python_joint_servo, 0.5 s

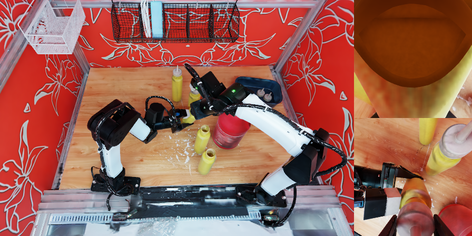R joints 49 93 89 -56 5 17, 272 -14 216, 38 32 -87, 52 -85 -8, 42. L joints -29 107 30 59 36 27, 304 11 91, 37 -90 -23, -91 -31 -27, 49. Camera -165 44 871, 51 3 -86, 8 -100 1
right.servo_j([0.850, 1.615, 1.550, -0.978, 0.082, 0.297])
right.gripper.move(0.042)
left.servo_j([-0.513, 1.860, 0.528, 1.026, 0.631, 0.464])
left.gripper.move(0.049)

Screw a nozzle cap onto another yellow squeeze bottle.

right.servo_j([0.896, 1.668, 1.637, -1.071, 0.180, 0.811])
right.gripper.move(0.040)
left.servo_j([-0.514, 1.858, 0.525, 1.037, 0.633, 0.463])
left.gripper.move(0.046)
